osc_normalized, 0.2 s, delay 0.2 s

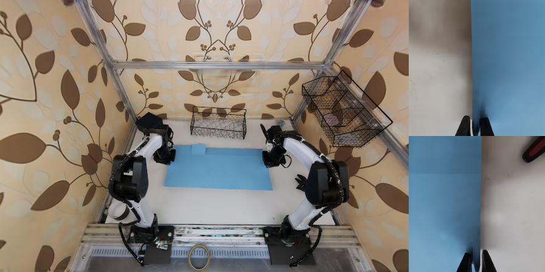R 308 -269 98, 3 1 -100, -4 -100 -2, 8. L 327 262 86, 3 -2 -100, -4 -100 2, 8. Camera -134 60 880, 63 1 -77, 1 -100 0

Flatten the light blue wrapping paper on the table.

[-0.093, 0.003, -0.013, 0.003, 0.001, 0.017, 1.00, -0.111, 0.004, -0.011, 0.001, 0.001, 0.008, 1.00]
